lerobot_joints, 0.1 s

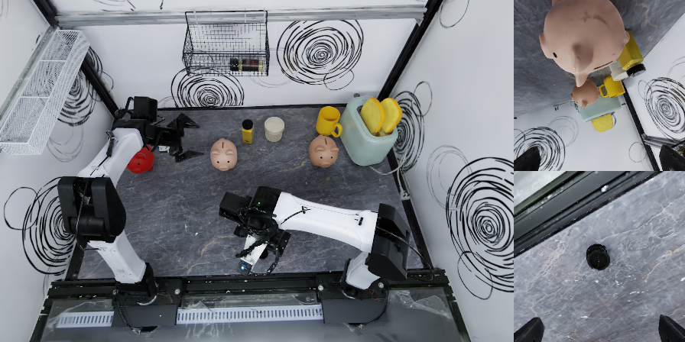R joints 67 93 77 -74 0 -85, 113 -41 148, 0 0 -100, 47 88 0, 92. L joints -4 106 87 -42 45 -104, 434 158 199, 31 -73 -60, 94 12 33, 93. Camera -109 -23 915, 51 -1 -86, -3 -100 0
{"right_j1.pos": 66.6, "right_j2.pos": 93.1, "right_j3.pos": 77.3, "right_j4.pos": -74.4, "right_j5.pos": 0.3, "right_j6.pos": -85.0, "right_grip.pos": 99, "left_j1.pos": -3.6, "left_j2.pos": 106.4, "left_j3.pos": 87.4, "left_j4.pos": -41.5, "left_j5.pos": 44.7, "left_j6.pos": -103.7, "left_grip.pos": 99}

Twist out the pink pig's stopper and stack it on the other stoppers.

{"done": true}
